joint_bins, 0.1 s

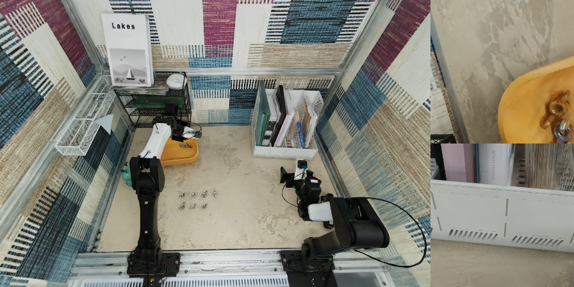R joints -2 86 13 60 -1 -3, 368 -316 98, 97 -2 -26, -1 -100 4, 89. L joints -6 133 127 -53 17 101, 567 198 136, 45 -35 -82, -79 26 -55, 21. Camera -104 64 904, 62 -1 -79, -2 -100 0

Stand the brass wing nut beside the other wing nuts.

128 128 128 128 128 128 255 128 131 130 129 128 128 58
